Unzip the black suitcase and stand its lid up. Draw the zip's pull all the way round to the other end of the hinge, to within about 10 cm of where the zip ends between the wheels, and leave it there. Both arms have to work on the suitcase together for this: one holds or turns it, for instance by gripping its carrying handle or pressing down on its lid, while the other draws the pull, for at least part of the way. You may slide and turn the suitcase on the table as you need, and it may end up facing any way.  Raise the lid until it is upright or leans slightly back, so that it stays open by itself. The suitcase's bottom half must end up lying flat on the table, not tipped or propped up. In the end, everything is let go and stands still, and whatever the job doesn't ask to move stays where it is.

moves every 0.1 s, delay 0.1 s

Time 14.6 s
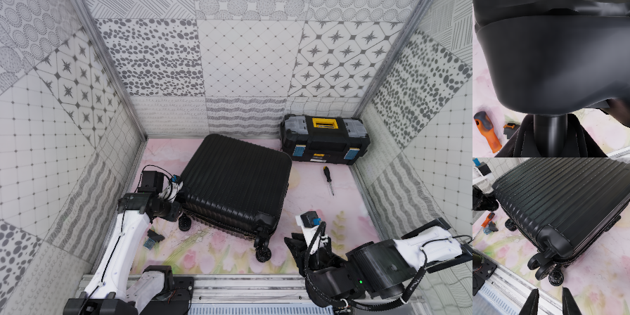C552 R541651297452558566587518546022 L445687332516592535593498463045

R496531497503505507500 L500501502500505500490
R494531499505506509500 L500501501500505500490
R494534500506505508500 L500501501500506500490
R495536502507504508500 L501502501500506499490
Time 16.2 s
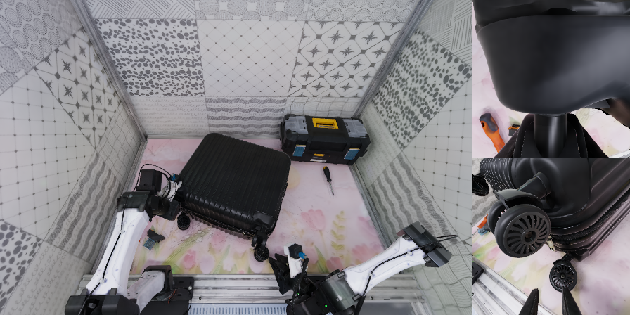C552 R536690294444539573583532546022 L444687334515592536593499462045

R501505507505502504500 L505502497499505498490
R502505508505503504500 L505502497499505498490
R503506509506503504500 L505502497499505498490
R504506509506503502500 L505502497499505498490
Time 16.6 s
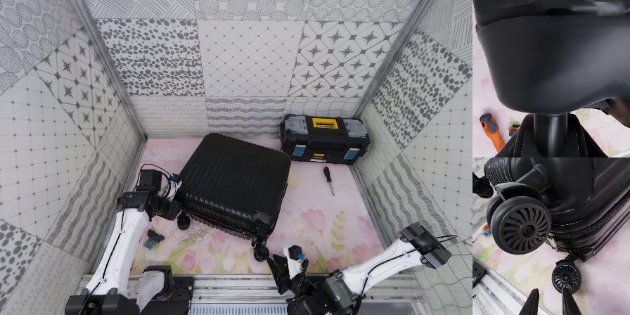C552 R535692294442535573581536547022 L444687334515592536593499462045

R505503508505503501500 L505502496499505498490
R504500507504503501500 L505501496499505499490
R505500507504503500500 L506502496499504499490
R506501507504503499500 L505502496499504499490
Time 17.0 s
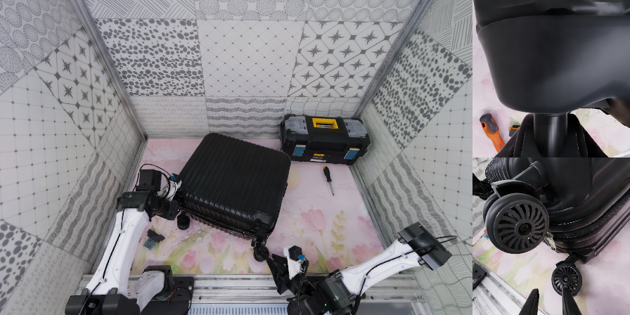C552 R535692294441533574580537547022 L443687334516592536593499462045

R506502508504503499500 L505502496499504499490
R506502507503503499500 L505502496499504499490
R504502504502502499500 L505502496499504499490
R502500501 L505502496499504499490
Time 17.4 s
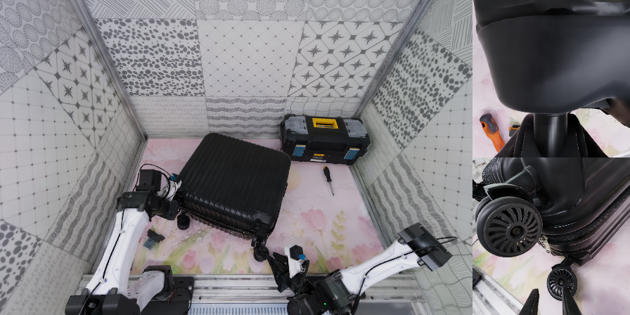C552 R536693296443531576581535547022 L443687334516592536593499462045

L505502496499504499490
L505502496499504499490
L505501496498504499490
L505502496498504499490
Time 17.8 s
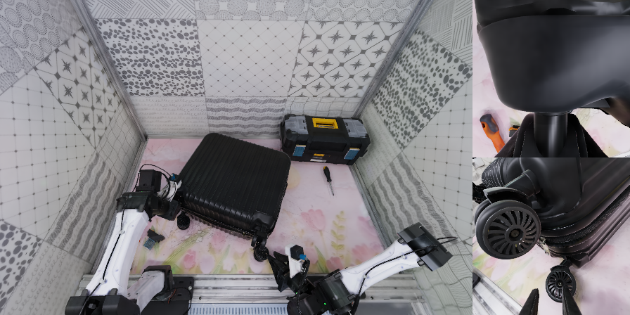C552 R536693296444530577582535546022 L443687334516592537592499462045

L505501497498503499490
L504501497498503499490
L504501497498503499490
L504501497498503499490
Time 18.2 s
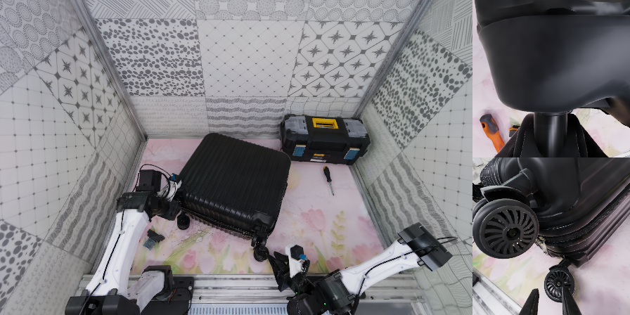C552 R536693296444531577582534546022 L443688334516592537592499462045

R493500506501502501500 L503501497499503499490
R487501511501505503500 L503501498499503499490
R482502515502507504500 L503501499499503499490
R479502515502507505500 L503501499499503500490
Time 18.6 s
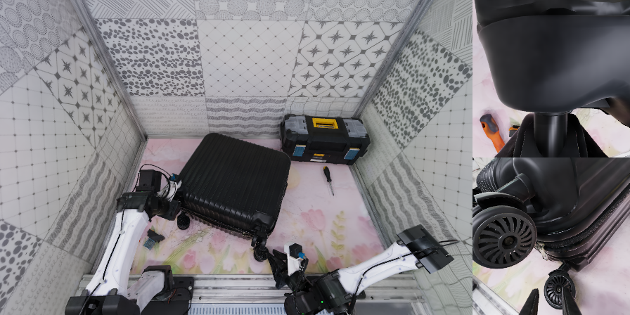C552 R535693299447529580584535542022 L443688334516592537592499462045

R477499514502506507500 L503500499
R477495513502506509500 L503500498
R480493508501504509500 L502500499
R483493508500502508500 L502501499
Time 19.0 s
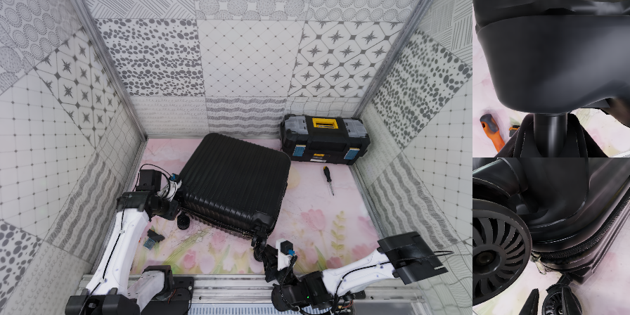C552 R530697304454527585587533536022 L443688334516592536592499462045

R485491509500500507500 L502501499
R485492509500499506500 L502500499
R487495505499498504500
R488499503499496503500
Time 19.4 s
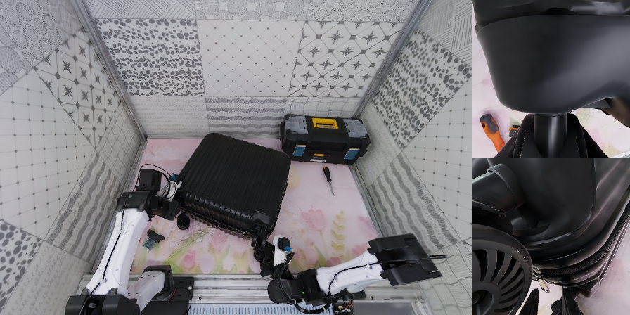C552 R528696307457524587587536533022 L443688334516592536592499462045

R489500503499496502500 L501501499
R489501505499497502500 L501501499
R491501505499497501500 L501501499
R492501505499497501500 L501501499
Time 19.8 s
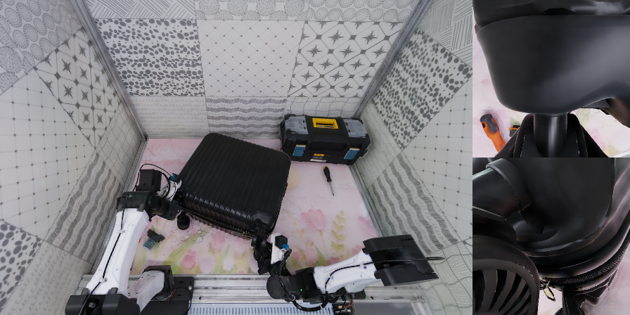C552 R526696309456524587587537534022 L443688334516592536592499462045

R493500502499497502500
R494498501499497503500 L502501499
R495497500499498503479 L502501499
R495497500499498503479
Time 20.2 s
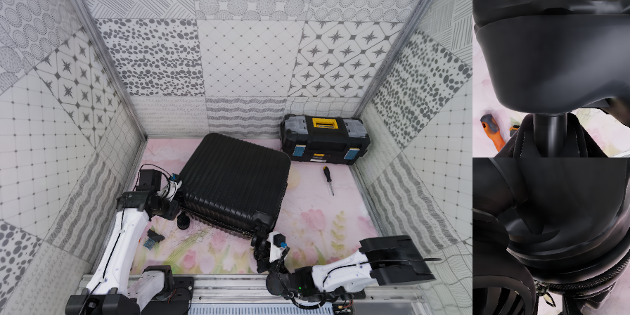C552 R525697310455525586587535535019 L443688334516592536592500461045

R496497500499499503486
R496497500498499505487
R496497500498500506487
R496497500498500506490
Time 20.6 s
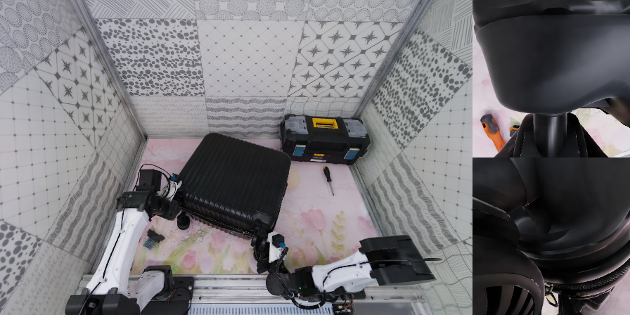C552 R525697309455525586587533536014 L443688334516592536592500461045

R496497500498500506490
R496497500498500506490
R496497500498500506490
R497497500498500506490
R496497500498500506490
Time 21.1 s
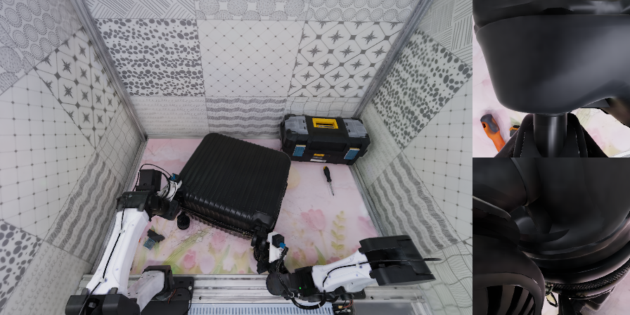C552 R525697309455525586587532537014 L443688334516592536592500461045

R497497500498500506490
R497497500498500506490
R497497500497500506490
R497497500497500506490
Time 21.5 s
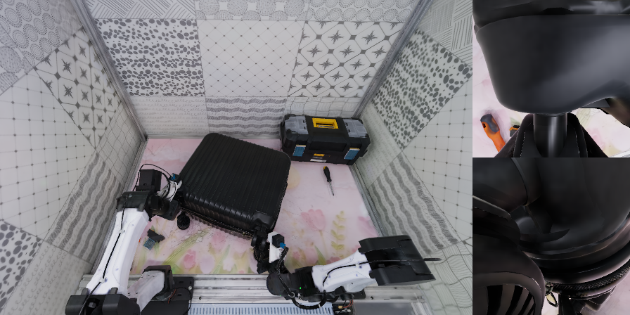C552 R525697309455525586587533537014 L443688334516592536592500461045

R497497500497500505490
R497497500497500506490
R497497500498500506490
R497498500497500505490 L500501500500503499490
R498498500497501505490 L500501500501504499490
R497498499497501505490 L499502503501510500490
R497499498497502504490 L497502505501516501490
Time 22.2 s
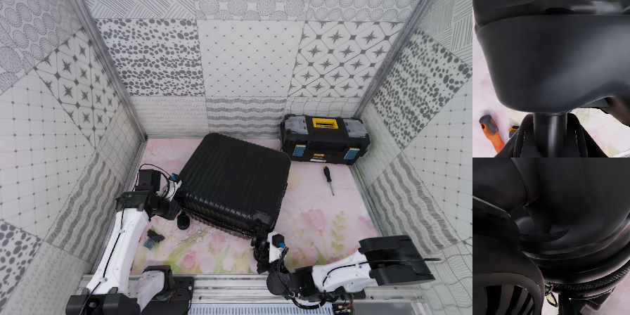C552 R525697310454525586587533537014 L443688334517592536592498461045

R497499497497502503490 L495502507502522503490
R497500496498503502490 L494501507503526504490
R497500495498504501490 L494501506503526506490
R497501494499504500490 L496503502501525507490
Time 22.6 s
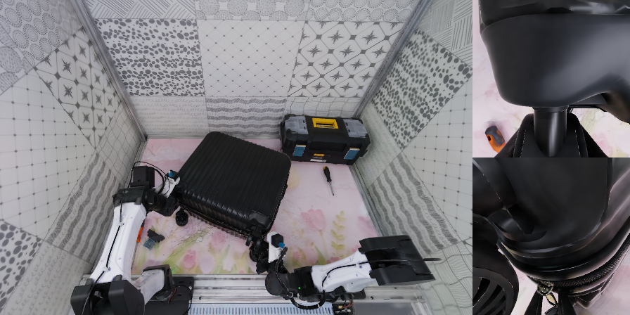C552 R524697309455525586587533536014 L441688339521590538589498455045

R498501494499505499490 L497503501500524508490
R498501494500505499490 L498503502500524507490
R498501494501505498490 L498503504500525507490
R498501494502505496490 L498503506501525507490
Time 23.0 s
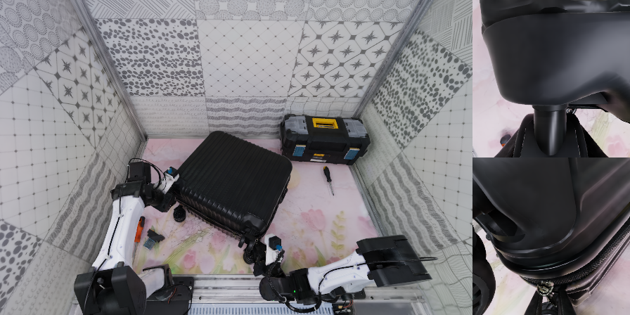C552 R522697307457526586588533534014 L438688344521590538585502448045

R497501494502505495490 L497503508501526508490
R497501494503505494490 L497503509502526508490
R496501494503505492490 L497503512502527508490
R496500495504505490490 L498503514502528508490
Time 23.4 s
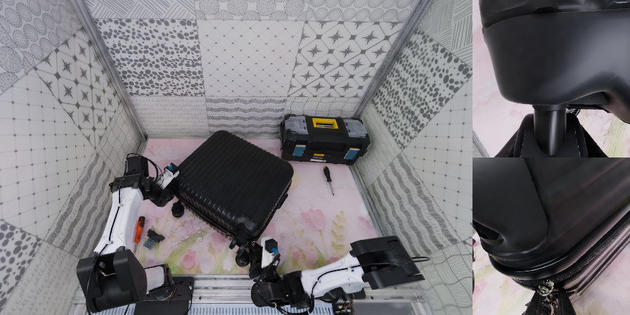C552 R519697305461527588590532530014 L435687350522589539579508439045

R496501495504505488490 L498503517502529508490
R496501496505505487490 L499503518503529508490
R497501497505504485490 L501503519503529508490
R497501498506504484490 L502504519503528508490
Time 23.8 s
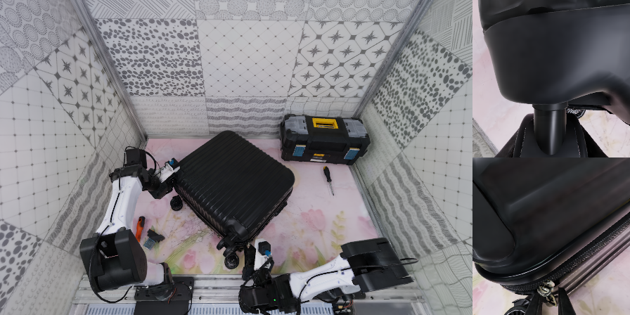C552 R515697304466529590592530525014 L432687359523589540568514428045

R498501499506503482490 L503504520503528508490
R497501500505503482490 L503504520504528507490
R497501502505502481490 L505504521504527507490
R500500500500500500490 L500500500500500500490
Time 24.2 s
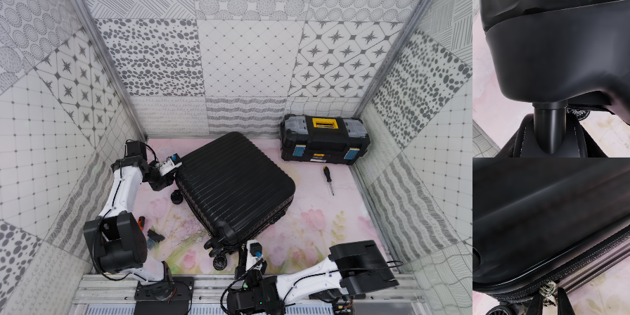C552 R510697303472531591595524521013 L432687367527588540557519420045

R500500500500500500490 L500500500500500500490
R504500499 L499500488
R503500499 L498501488
R503500499 L499501488497498501490
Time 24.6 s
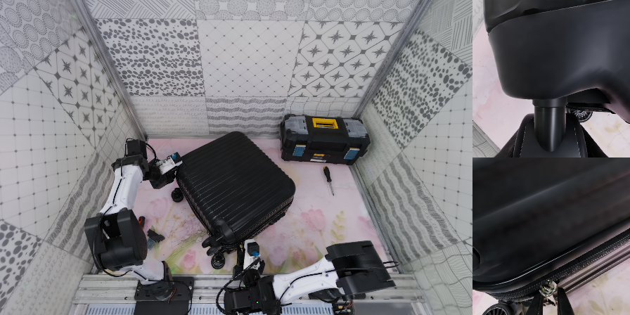C552 R509697304472531591595524521012 L432687370529586542554522419045

R503500499 L499501487495497500490
R503500499 L499501487495497500490
R503500499 L499501487495497500490
R503500499502499496490 L498502487494499502490
R503500499504498493490 L498502487494501503490
R502500499506497490490 L497502489494508504490
R502500499507497487490 L497503491493514506490
R500500500509496484490 L497503494493518508490
R499500500511496482490 L497503498496522510490
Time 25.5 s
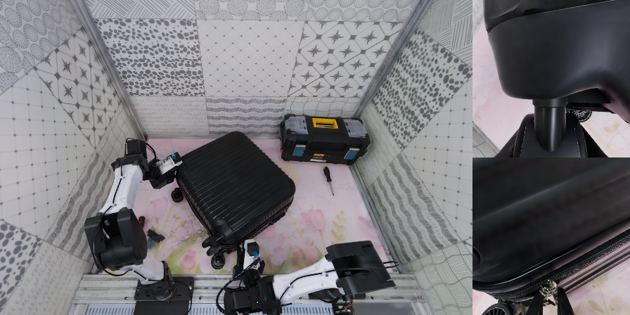C552 R509697304472531591595523521012 L432687370530587540554519418045

R498499500512495479490 L497503502500524511490
R498499501513496478490 L497503505503524511490
R498499502511498480490 L498503508505525511490
R498499503510499482491 L500503511506525512490
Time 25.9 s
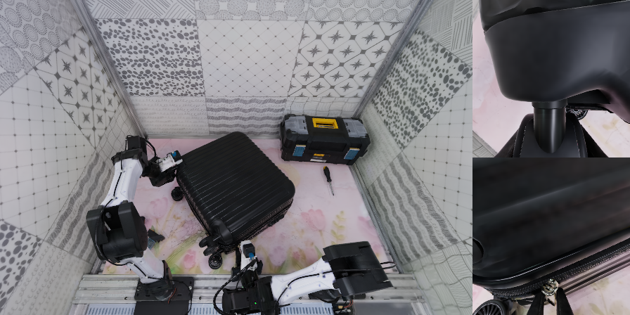C552 R507697303472530591596516525011 L432687371531588536551516415045

R498499503508500484491 L501503513506526512490
R498500504507501486491 L503503515506526511490
R497500504506502486492 L506503517506526510490
R497500505505503487492 L508503519507525510490
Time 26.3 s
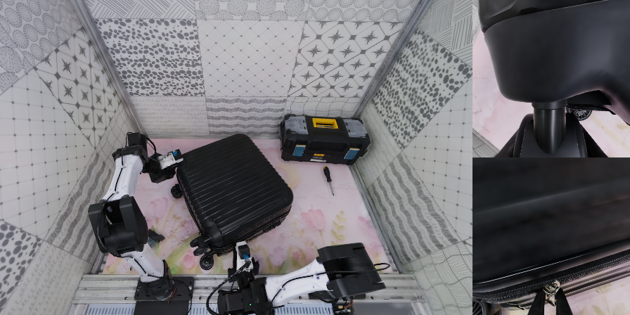C552 R504697303473529592596511524010 L432687376532588536541521411045

R497500506504503488492 L511503519507525509490
R498500507504503488492 L513503520507525509490
R498500508503503488492 L514503521507526508490
R497500508502503488492 L516503521508526508490
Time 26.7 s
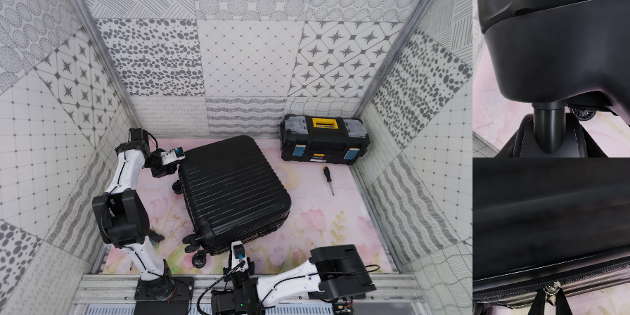C552 R501697303477530593597510521009 L433687383534587537532526409045

R496500507502503488492 L516503520508526508490
R496500507501502489492 L517503519508526508490
R496500507501502489492 L519504519508526508490
R496501506501501490492 L520504518508526507490
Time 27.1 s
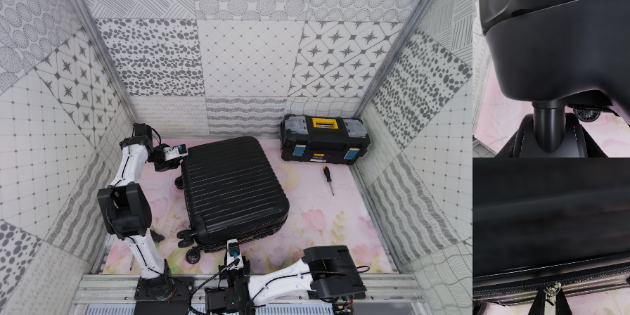C552 R499697305481532593598508517009 L436687390537585537522531408045

R494500505501501490492 L521504516507526507490
R493500505501501490492 L522504515507525507490
R492501504501500491492 L523504515508525508490
R492501504501500491493 L524504514508524508490
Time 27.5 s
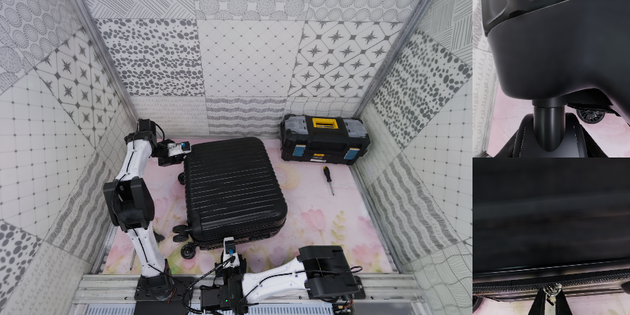C552 R496697306485534593599507514009 L439687397541583537512536407045

R492501504501500491493 L525504513508524507490
R490501503501500491493 L526504513508525507490
R489501503501499492493 L527505512508524507490
R490501502502499492493 L528505510508524507490
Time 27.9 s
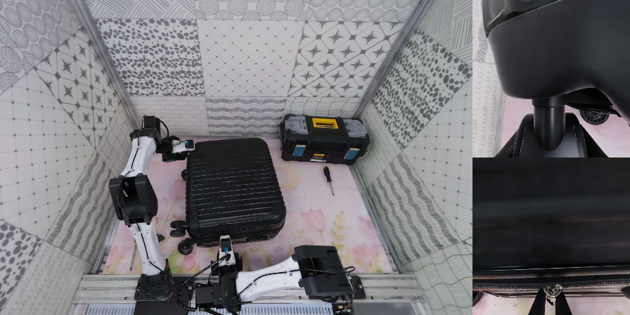C552 R493697307487535593599506512009 L443687402544582538506539408045

R493501501502498492493 L524505506507522507490
R492501501502498493493 L524505505506521507490
R492501501502498493493 L523505503506521507490
R491501500502498493493 L522505502506520507490
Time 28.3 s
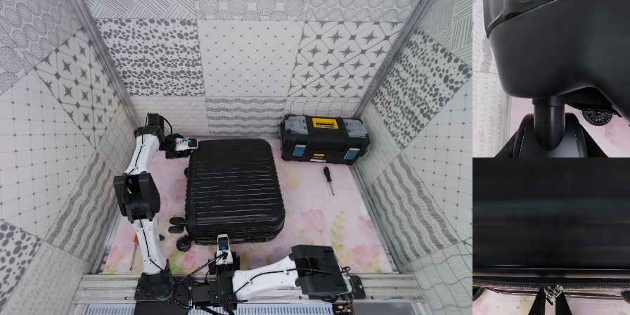C552 R492697308488536593599505511008 L446687405546580537501542409045

R491501500502498493493 L522505502506519507490
R491501500503497493493 L522506501506519507490
R492501501503497493493 L522506501506518507490
R492501500503497493493 L522505501506518507490
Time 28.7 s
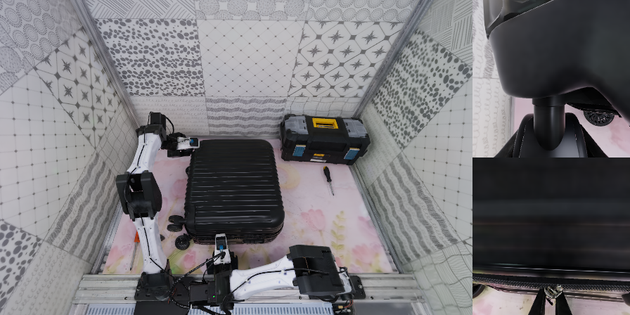C552 R491697308488537592599505511008 L448686407547580537498543410045

R491501500503497493493 L523506501506517507490
R491501500503497493493 L523506501505517507490
R492501500503497493493 L521506500505515506490
R493501500503497494493 L520506499504515506490
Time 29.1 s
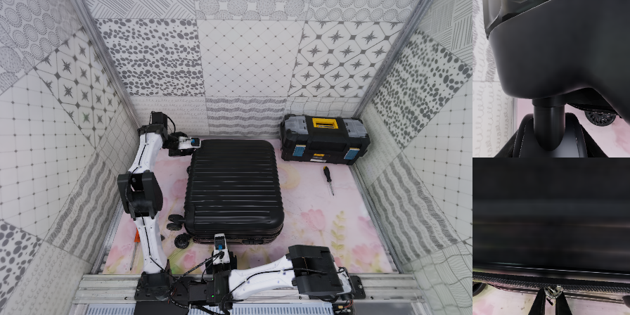C552 R490697308488537592599505511008 L449686408548579537496545411045

R494501500503497494493 L518506497504514506490
R494501500503497494493 L518506497504514506490
R494501500503497494493 L518506497504514506490
R494501500503497494493 L518506497504514506490
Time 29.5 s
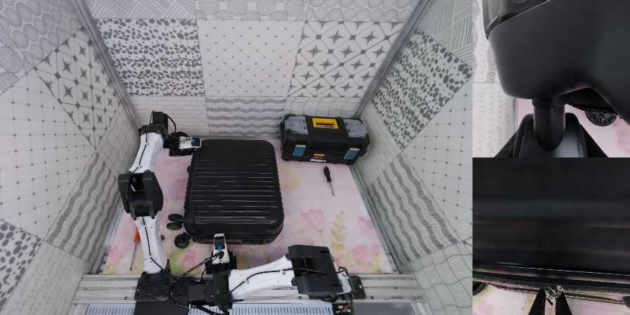C552 R489697308488537592599504511008 L450686409548579538495546411045

R496501500503498494493 L516506496503513506490
R498501500503498495493 L514506494502513505490
R500501501502499495493 L512506493501512505490
R501501501502499495493 L512506493501512504490
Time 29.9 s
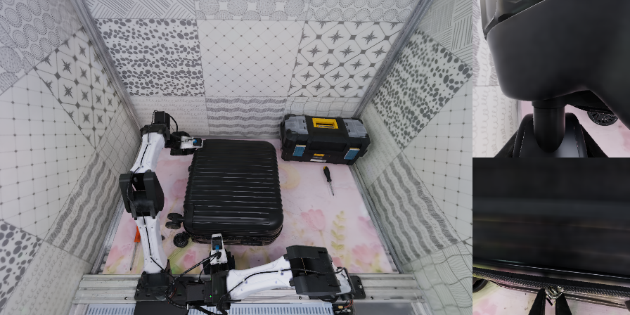C552 R488697308488536592599503512008 L451686409547579539493547412045

R501501500502499495493 L512506493501512504490
R502501501502499496493 L512506493501512504490
R502501501502499496493 L512506493501512505490
R503501500502499496493 L512506493501512504490
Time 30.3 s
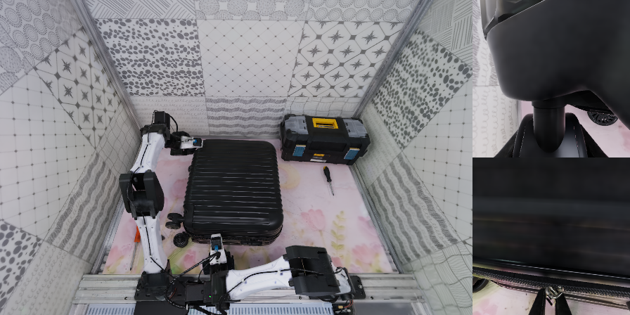C552 R487697308488536592599503512008 L451686409547579539493547412045

R503501500502499497493 L512506493501512504490
R503501500501499497493 L512506493501512504490
R503501500501500497493 L512506493501512504490
R503500499501500498493 L505504490500504503527
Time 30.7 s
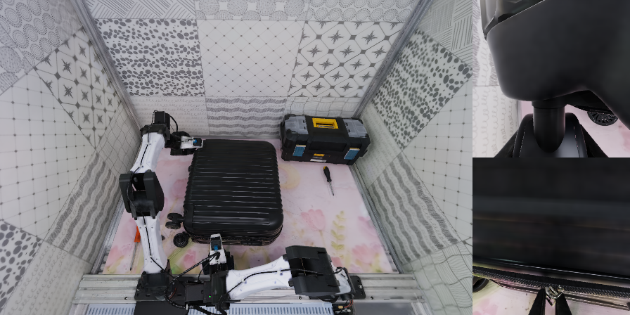C552 R487697308487536592599502513008 L451686409547579539493547412045

R503500498500500500493 L498501488498497502527
R503500498 L496497486498496501540
R503500498 L483488497499490501519
R503500498 L471477496499488501511
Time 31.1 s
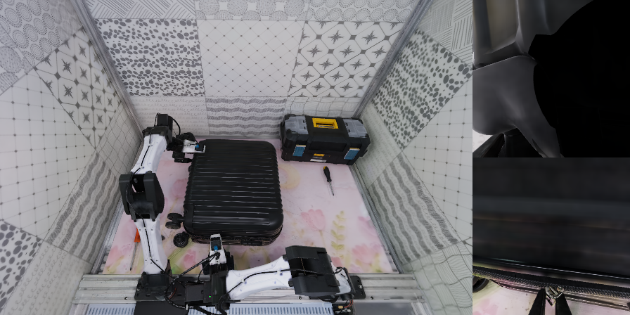C552 R487697308487536593599502513008 L455687404550580533484546413083

R503500499 L461464495500486501500
R503500499 L459451481494474500500
R504500499 L456441466487461499500
R503500499 L452445458479444497500
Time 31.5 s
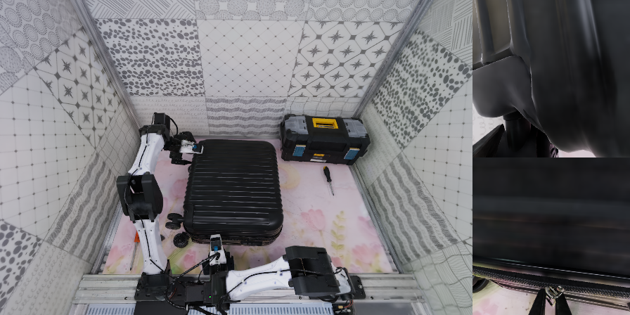C552 R487697307487535593599502513008 L453683401549581532483545412090

R503500500 L450454456474431496500
R503500500 L449470460473421493500
R503500500 L447480471477414493500
R502500500 L447482475482410492500
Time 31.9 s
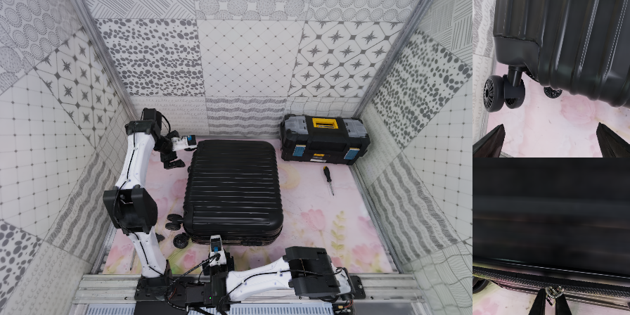C552 R487697307487535593599502513008 L445672384534589529523522405090

L448477477487407493500
L451471473492404491500
L454468469496400490500
L461468457497398486500
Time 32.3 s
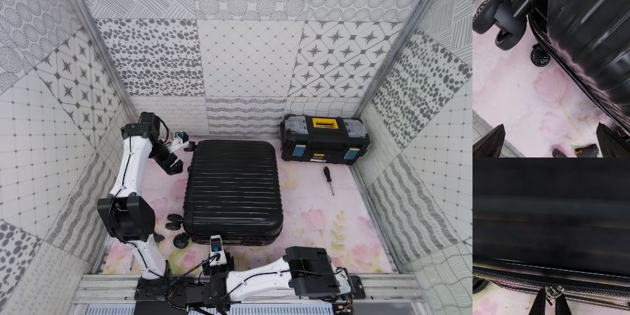C552 R487697307487535593599502513008 L439672373520595524572502431090

L467468447497395483500
L474471431496392481500
L480474418495389480500
L484483409493386480500
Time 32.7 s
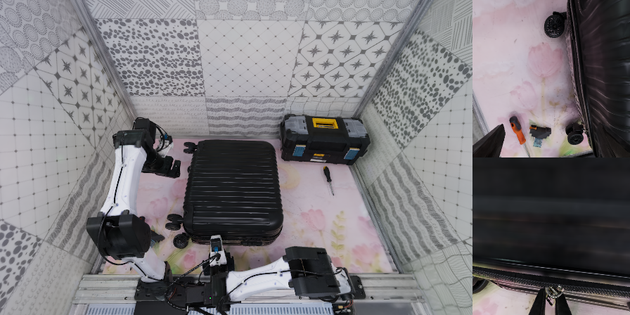C552 R487697307487535593599502513008 L437668358513597522598491482090

L487491402492383481500
L488501406491380482500
L489509411490376484500
L497515426490381487500
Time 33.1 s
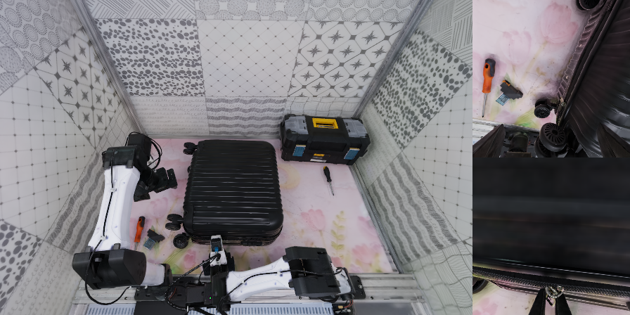C552 R488697307487535593599502513008 L439667337512598518590481539090

L505519439491386490500
L515519452492401494500
L525518460493415497500
L524514469495428499500
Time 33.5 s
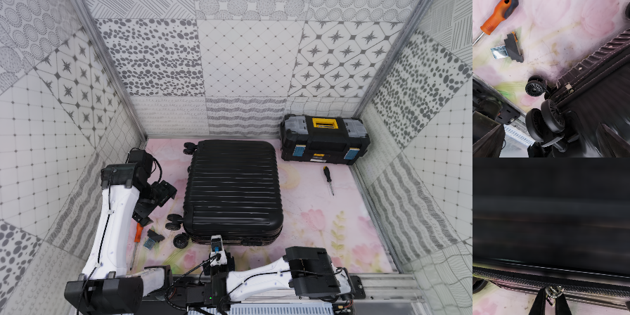C552 R488697307487535593599502513008 L443670324511598514557483581090

L519510476497438501500
L508505485499447503500
L498500494502455504500
L489496502504463504500
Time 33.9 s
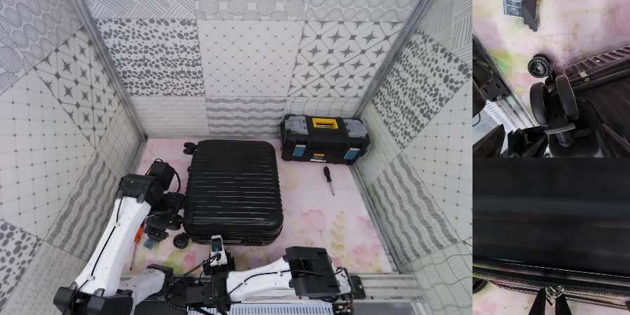C552 R488697307487535593599502513008 L452674316509599508531489595090

L485494506505469504500
L485494507505474504500
L485494507505477504500
L486494507505478504500
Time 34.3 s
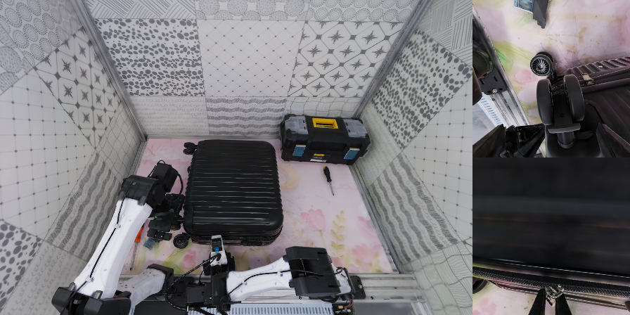C552 R488697307487535593599502513008 L452675315508599509520490597090

L488494507505480503500
L491495506504483502500
L495496506503486501500
L498496505503489500500
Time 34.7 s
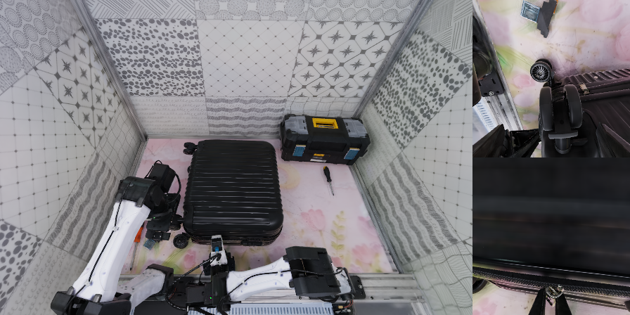C552 R488697307487535593599502513008 L449674316503599511511488599090

L500497504502492499500
L501499503502495499500
L502499503501497499500
L502500503
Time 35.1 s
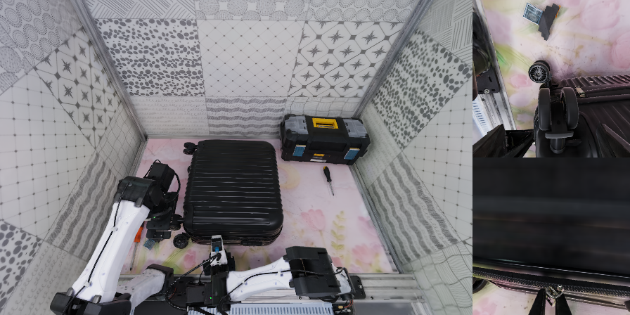C552 R488697307487535593599502513008 L449673317502599513504487599090

L502500503
L501500502
L501500503
L501500502
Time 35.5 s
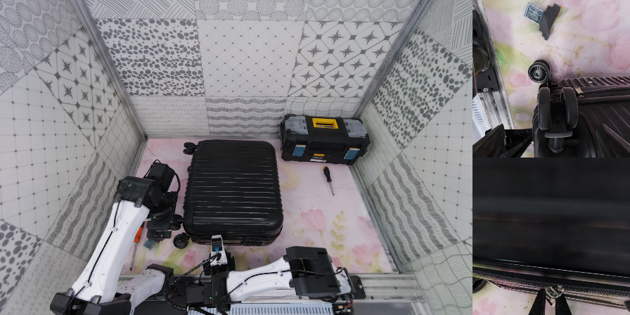C552 R488697307487535593599502513008 L449673317502599513502487599090

L501500502
L501500502
L501500502
L501500502
L501500502
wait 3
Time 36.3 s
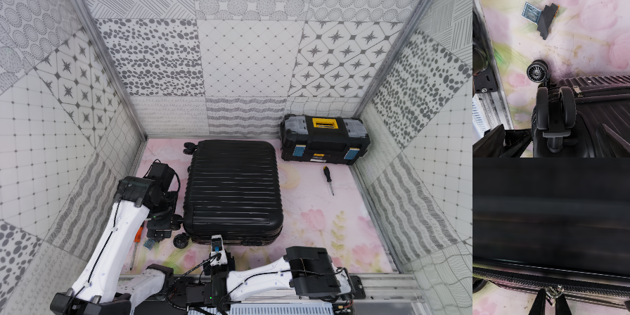C552 R488697307487535593599502513008 L449673317502599514503486599090

hold
L502509503496500501500
L503519505493501503500
L503527507491501504500
L501533505490501505500
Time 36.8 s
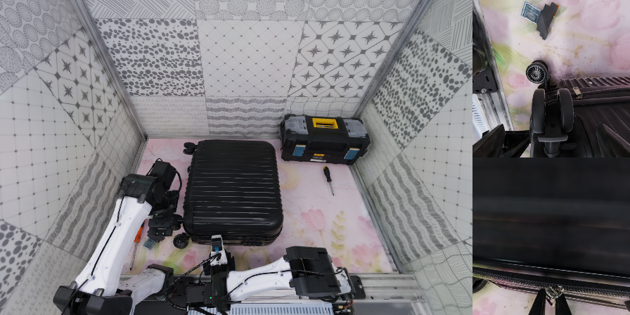C552 R488697307487536593599502513008 L449676319501599510503490599090

L500528502494501504490
L499524501497501503490
L498516499500500503488
L498513499500500503493
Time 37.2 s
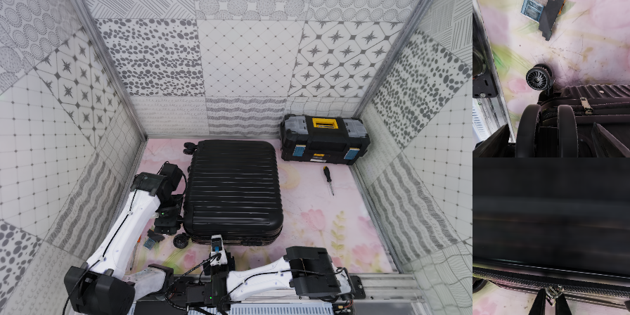C552 R488697307487536593599502513008 L450684320499600503504497600079

L498508498500500502460
L498505497500500502460
L497504496500500502460
L498503500501500502460
